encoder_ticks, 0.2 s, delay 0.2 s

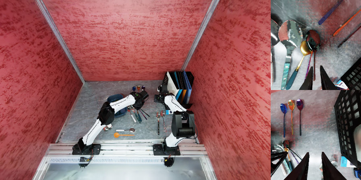R joints 2 93 66 -34 -7 7, 396 -266 125, 48 12 -87, 0 -99 -14, 30. L joints -50 143 129 -61 -6 -99, 361 -105 54, 25 -14 -96, 72 -63 28, 16. Camera -131 -58 901, 64 -1 -77, 0 -100 1
2076,3103,2800,1662,1971,2126,30,1481,3671,3517,1354,1980,923,16

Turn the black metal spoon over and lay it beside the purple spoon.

2076,3103,2800,1662,1971,2126,31,1472,3691,3494,1395,1986,943,15
